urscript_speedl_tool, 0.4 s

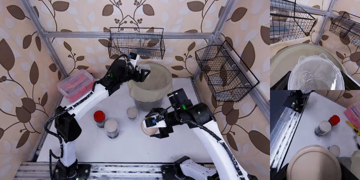R 70 585 270, -71 70 6, -21 -29 93, 80. L 47 537 592, 77 21 61, 64 -28 -71, 80. Camera 895, 0 77 64, 100 0 0

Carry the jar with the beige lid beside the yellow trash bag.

speedl(in_tool([0.000, 0.000, 0.000, 0.00, 0.00, 0.00]), a=5) # right
rq_move(81) # right
speedl(in_tool([-0.054, 0.073, -0.116, -0.05, -0.40, -1.65]), a=5) # left
rq_move(97) # left
